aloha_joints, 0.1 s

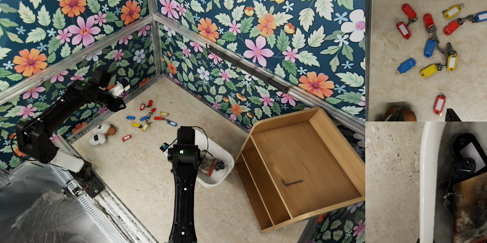R joints 40 104 113 -88 5 -51, 290 -79 244, 19 6 -98, 98 1 19, 5. L joints 17 79 74 -56 9 15, 327 381 213, 50 0 -87, 0 -100 0, 35. Camera 60 -259 1010, 41 37 -83, 67 -74 0
[0.303, 1.372, 1.284, -0.975, 0.160, 0.264, 0.38, 0.705, 1.810, 1.980, -1.532, 0.080, -0.892, 0.06]

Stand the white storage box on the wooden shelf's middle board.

[0.303, 1.372, 1.284, -0.975, 0.160, 0.264, 0.38, 0.629, 1.683, 1.867, -1.501, 0.142, -0.743, 0.00]
